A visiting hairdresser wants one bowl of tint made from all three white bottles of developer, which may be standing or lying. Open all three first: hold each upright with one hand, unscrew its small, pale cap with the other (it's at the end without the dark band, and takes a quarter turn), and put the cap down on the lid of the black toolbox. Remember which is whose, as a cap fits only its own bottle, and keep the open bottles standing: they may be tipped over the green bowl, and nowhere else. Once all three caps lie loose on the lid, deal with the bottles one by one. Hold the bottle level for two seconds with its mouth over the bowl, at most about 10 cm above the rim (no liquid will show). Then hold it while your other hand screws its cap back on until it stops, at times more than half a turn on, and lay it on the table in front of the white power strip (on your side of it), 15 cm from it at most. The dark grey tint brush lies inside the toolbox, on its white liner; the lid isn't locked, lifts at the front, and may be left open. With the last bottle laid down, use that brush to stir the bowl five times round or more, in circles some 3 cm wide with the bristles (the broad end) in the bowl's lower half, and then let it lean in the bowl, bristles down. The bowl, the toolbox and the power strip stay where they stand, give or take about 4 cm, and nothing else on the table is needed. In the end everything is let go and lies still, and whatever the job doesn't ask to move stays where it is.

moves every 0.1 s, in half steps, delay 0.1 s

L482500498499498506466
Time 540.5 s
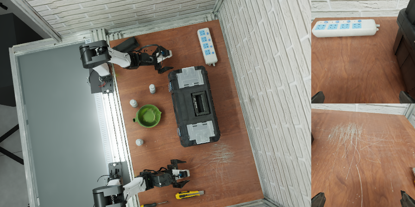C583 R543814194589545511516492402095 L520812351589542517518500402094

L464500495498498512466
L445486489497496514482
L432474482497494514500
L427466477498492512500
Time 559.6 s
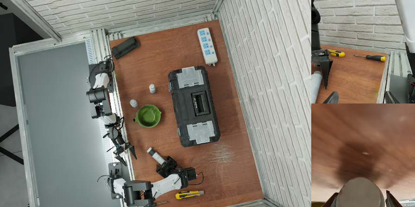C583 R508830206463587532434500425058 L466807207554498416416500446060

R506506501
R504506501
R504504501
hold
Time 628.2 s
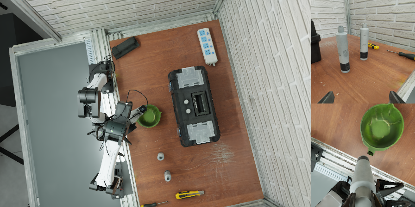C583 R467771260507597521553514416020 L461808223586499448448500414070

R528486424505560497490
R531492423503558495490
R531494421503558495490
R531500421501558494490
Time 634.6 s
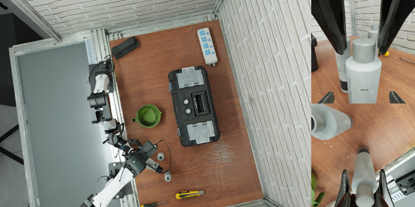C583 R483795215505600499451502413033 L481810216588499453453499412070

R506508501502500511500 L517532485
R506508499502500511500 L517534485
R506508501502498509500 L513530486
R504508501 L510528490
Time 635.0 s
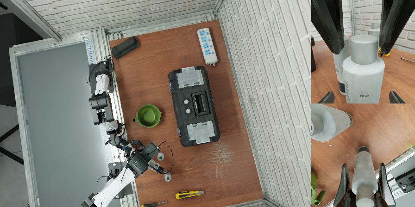C583 R484795215501600501450501413033 L484812214588499453453500412070

R502508500 L506524493
R504508501 L506524493
R504508501 L506524493
R504506501 L506524493
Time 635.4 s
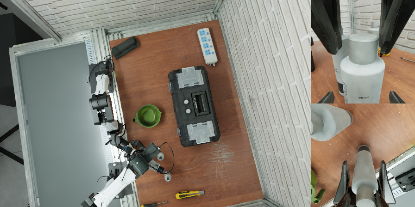C583 R484796215500600501451501413033 L484812214588499452452500412070

R502504500 L503522495
L502514498
hold
hold
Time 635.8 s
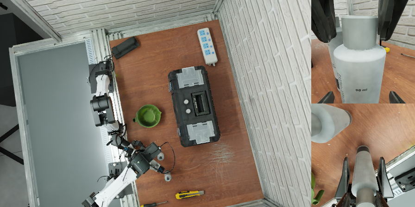C583 R484796215499600501451500413033 L484815213587500452452501413070

hold
hold
R502500500500502498467 L500498500498498500460
R502500500500502498467 L500498500500498500460
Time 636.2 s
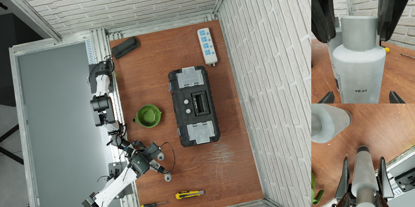C583 R484796215499600501451500413020 L484815213587500452452501413052

R502502500498502498482 L500498500500498500460
R502502502500502498481 L496498497500500500466
R502500502500500498481 L496500497500500500467
L496498497500500500467
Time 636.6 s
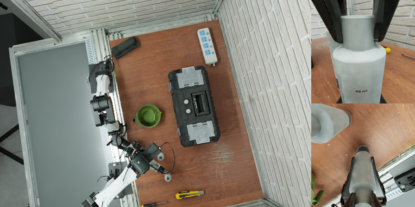C583 R484796215499600501451500413020 L485815214588500452452500412035

R502502502500456498490
R502502502500414498490
R502500500500374500490
R500502500500352500490
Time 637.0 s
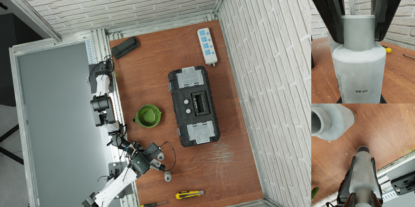C583 R484796215499600501474500403020 L485815214588500453453500412034

R500502500500340500490
R500502502500336500490
R500502500500334500490
R500500500500334500490
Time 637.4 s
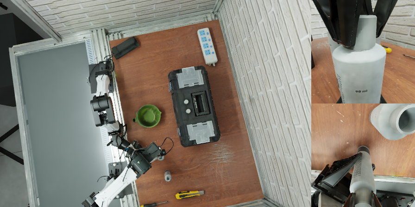C583 R484796215499600500547501412020 L485815214589500453453500411034

R500490500500378500490
R498482502500422500490
R500480502500458502490
R500476502500476502490
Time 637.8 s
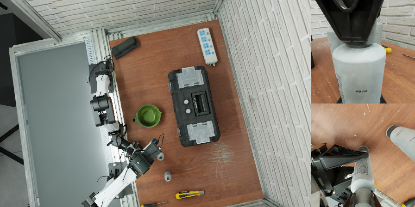C583 R483795215499600500582501443020 L485815214588500453453500412034

R500476500500486502490
R498476502500490502490
R498476502500494500490
R498480500
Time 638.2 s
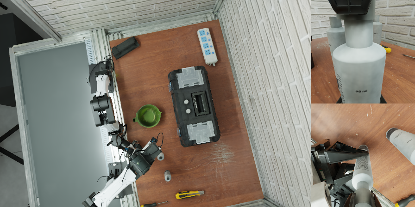C583 R484792215500600501584501446020 L485815213588500453453500412034

R495488497497496504490
R493492494497496505490 L501500504
R493494494497496505490 L501500504
R493494494497496504490 L501500504
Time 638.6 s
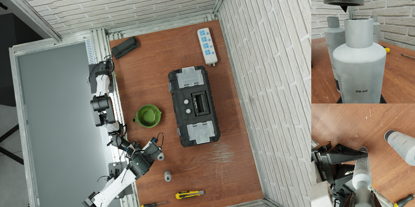C583 R484791215500600501584500446020 L485815213588500452452500412034

R493494496497496504490 L503500505
R493494496497496504490 L503500505
R495496497 L501500504
R495498497 L501500504
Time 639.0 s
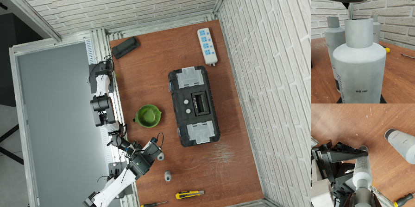C583 R484790215500600501585501447020 L485815213588500452452500412034

R496500497
hold
hold
hold
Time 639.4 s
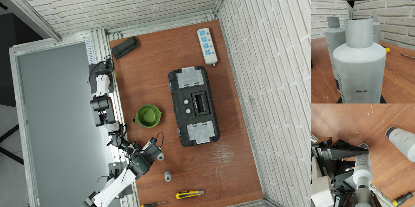C583 R483790214499600500585501448020 L485815213588500452452500412034

hold
R500490500
R500478500500500502490
R516472513502502498490
R528472524505506495490
R545480538508508493490
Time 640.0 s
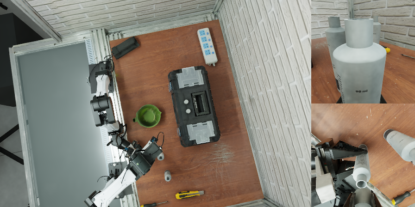C583 R486786217500600501585500448020 L485815213588500452452500412034

R558482547510512492490
R547490538508512493490
R555490542510514492490 L500490500
R560488545512516492490 L500480500
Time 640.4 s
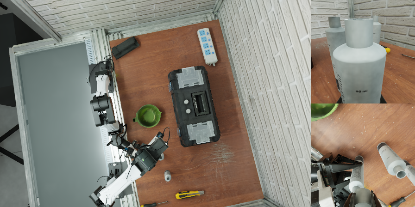C583 R493783223503600504584500446020 L485815214588500452452500412034

R574482556515518489490 L500470500
R555490542512514492490 L500472500
R554490544512514492490 L500460498
R558488547512514492490 L499446496
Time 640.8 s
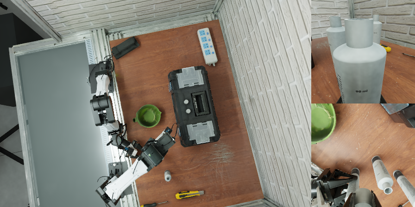C583 R502781230508599508581498441020 L485815214588501453453502412034

R572484558515516489490 L499434496
R554492544512514492490 L501436496494502499490
R555492542512514492490 L501440496492500498490
R562488548514516491490 L501448496
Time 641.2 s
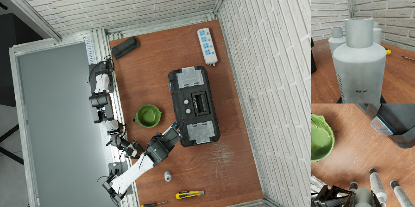C583 R510779237512599512578498438020 L485810214588501453453502412034

R574484556517518489490 L499448496
R555494542514514493490 L501450496
R556494542514514493490 L499452496494502499490
R562492548514516491490 L501460496494502499490
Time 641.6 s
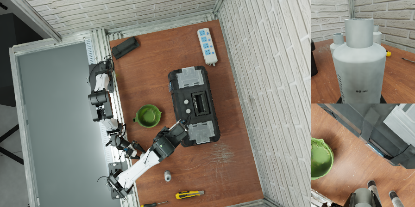C583 R519778244517597516575498434020 L485807214588502453453502412034

R569488553517516489490 L499466496494502499490
R571494554516516491490 L499466496494502499490
R572494554517516489490 L499464496492502498490
R564494546514514491490 L501468496492502498490
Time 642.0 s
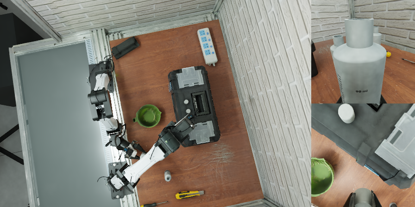C583 R530776253524595522572498430020 L485806214588502453453502412034

R560500543514514491490 L499476496
R557502541514514491490 L499490496
R547504530512514492490 L499498496
R541516527509512496490
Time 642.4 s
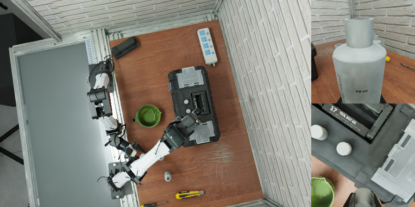C583 R537775259529592526569499427020 L485803214588500453453501412034

R536524524507510497490
R536526524507508495490
R531528519507508497490
R526528514505506497490
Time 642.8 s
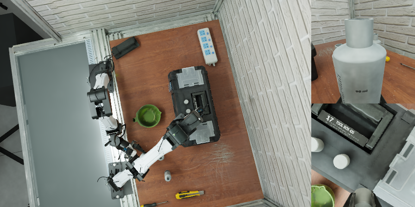C583 R540779261529592526567500426020 L485803214588500453453501412034

R522526511505506497490
R521520508505506497490
R519512508507506495490
R519504508507506495490
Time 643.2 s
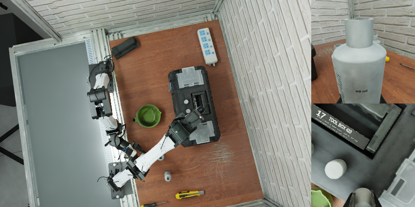C583 R540785262527593525567500426020 L485803214588500453453500412034

R517504506507506495490
R515498505507506495490
R515498505507506495490
R515498505507506495490
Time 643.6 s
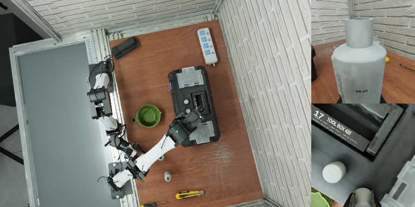C583 R541785262527593525567500426020 L485803214588500453453500412034

R515498505507506495490
R515498505507506495490
R515498505505504495490
R514498503505504497490
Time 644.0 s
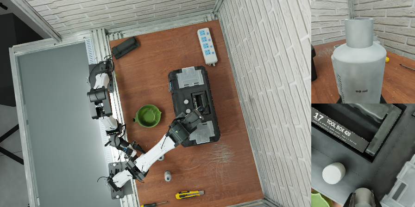C583 R541785263529592526566501425020 L485803214588500453453500412034

R508498502
hold
R496500501
R494500501
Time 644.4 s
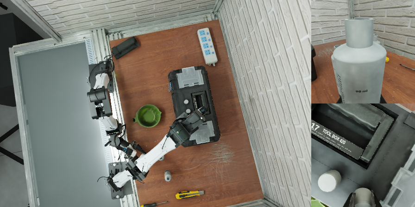C583 R543785263531591527565501424020 L485803214588500453453500412034

R494500501
R494500499
R494500499
hold
hold
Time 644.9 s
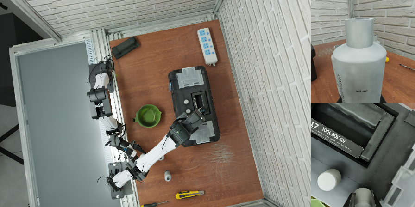C583 R543785263530592527565501424020 L485803214588500453453500412034

hold
hold
hold
hold
hold
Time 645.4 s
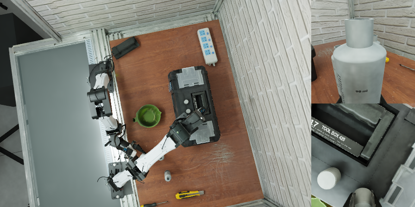C583 R543785262529592526565501424020 L485803214588500453453500412034

hold
R502500500500500498517
R502500500500500498517
R502500500500500498515
hold
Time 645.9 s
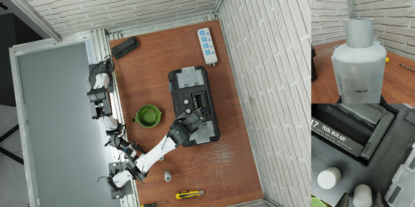C583 R543785262530592526565501424036 L485803214588500453453500412034

hold
hold
hold
R500494500
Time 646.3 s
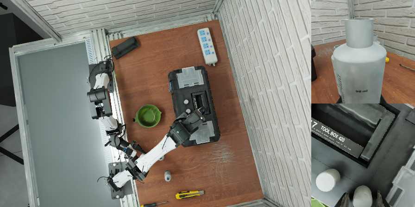C583 R543786263529592526565501424036 L485803214588500453453500412034

R500494500 L487494512502498500490
R500494498 L475484523
R500494498 L466470546504498503490
R498494500 L457452567501500504490
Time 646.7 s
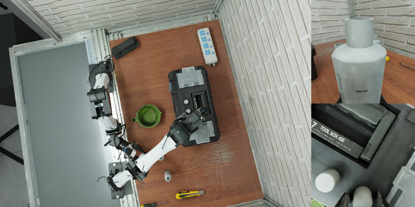C583 R543786263530592526565501424036 L483805215588502452452502412034

R498494498 L464438564
R498494498 L483440572490498508490
R498496500 L498460579489498512490
L505482585493498515490
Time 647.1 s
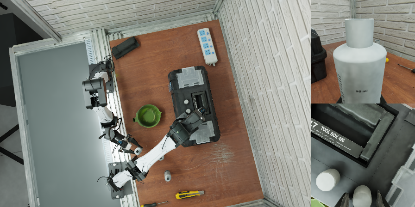C583 R543785262530592527565501424036 L478795225587502451451497413034

L507490585483498521490
L513496584472498527490
L511508574463498531490
L510516561458498534490
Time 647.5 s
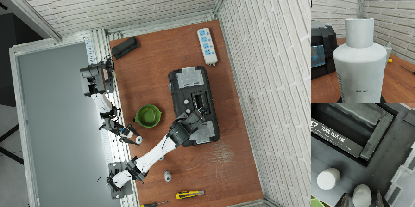C583 R543785262530592527565501424036 L480793238588505453454481413034

L505522544458498536490
L502526537457498538490
L502520529457496538490
L501518527457494540490
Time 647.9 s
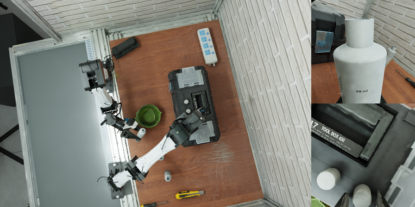C583 R543785262530592527565501424036 L481796242587509452461456419034

L501516525459492540490
L501516525461492541490
L501518525461490541490
L501518523461490541490
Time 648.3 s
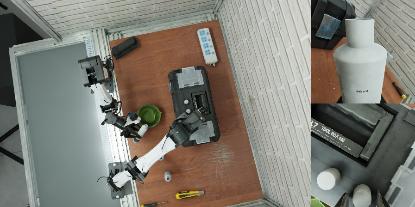C583 R543785262530592527565501424036 L480797244586515452473433431034

R498502500500498502500 L501516523461488541490
R496502497 L504512521459488538490
R493496494497500504500 L504508519457486538490
R491488492 L505506517456484536490
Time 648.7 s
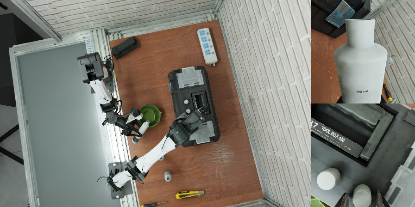C583 R543785262530592526565501424036 L480799245585521452490417445034

R489478492 L505506517456484536490
R489476492 L505504515456484534490
R491492492 L505498515466486526490
R493498494 L503496513471488522490
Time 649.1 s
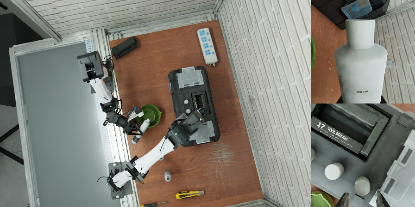C583 R542780261531591527565501424036 L480801246584526453507408462034

R496498497498500502500 L503494513471488521490
R500494500 L505494513471486522490
R500508500 L506494511478488516490
R498502500500500502500 L508494512476488515490
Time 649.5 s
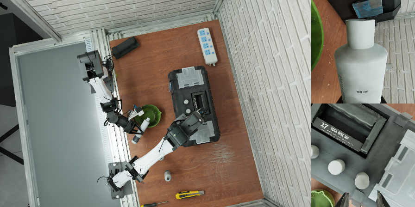C583 R541777261532591528565501424036 L480802246584528453518405475034

R498502500 L507494514474488517490
R498506500 L507494514479488514490
R498504500 L505494513488492510490
R498504500 L504492511493494505490
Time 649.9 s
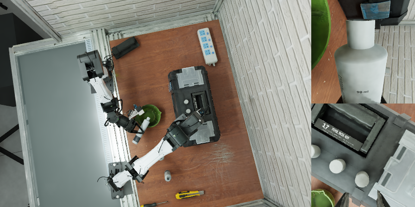C583 R541777260532591528565501424036 L481803247583529453525404485034

R500504500 L504490511497496504490
R500504502 L504488511
L504488511
R502506502 L504488509
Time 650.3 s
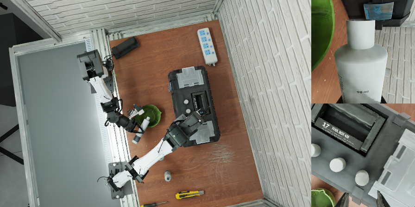C583 R541776260532591528565501424036 L481802247583530453527405487034

R502510502 L503494507
R502514502 L501500504
R502516502
R502514500
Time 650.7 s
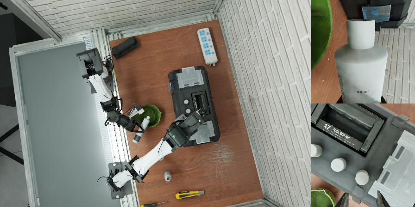C583 R541776260532591528565501424036 L481802248583530454527405487034

R500510500
hold
hold
hold
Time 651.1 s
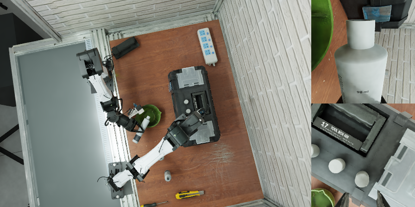C583 R541778260531591527565501424036 L481802248583531454527405486034

R504512503
R507520508
R508520510
R510500512505498495500
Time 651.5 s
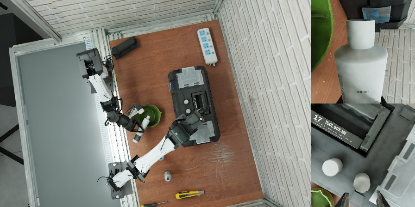C583 R541784261528593524565501424036 L481801248584530455527405487034

R510490512506498493500
R510488510506498493500
R508494510506500493500
R508502510503498495500
